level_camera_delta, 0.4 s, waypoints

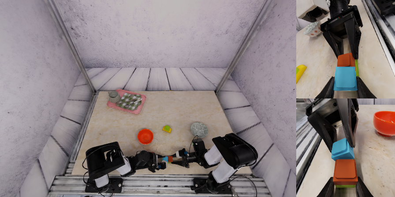R 155 870 232, -94 35 -1, -1 0 100, 30. L 88 848 224, 87 42 24, 1 47 -88, 31. Camera 895, 0 76 65, 100 0 0

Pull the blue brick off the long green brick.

R500500500500500500470 L499495499501501499469
